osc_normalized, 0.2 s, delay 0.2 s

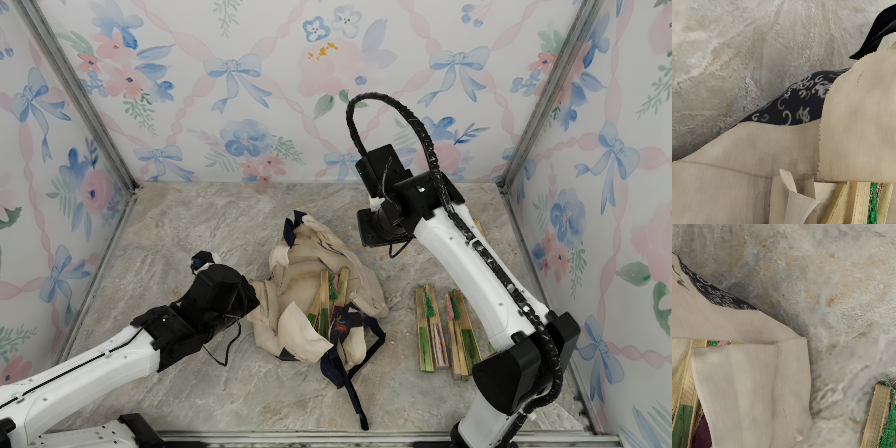R 351 -137 268, 46 9 -89, 20 -98 0, 21. L 293 130 146, 73 -23 -64, 25 -79 56, 2. Camera -122 -52 876, 63 0 -77, 0 -100 0

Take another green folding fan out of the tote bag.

[-0.127, 0.258, -0.150, -0.024, 0.053, 0.044, 0.08, 0.000, 0.000, 0.000, 0.000, 0.000, 0.000, 1.00]
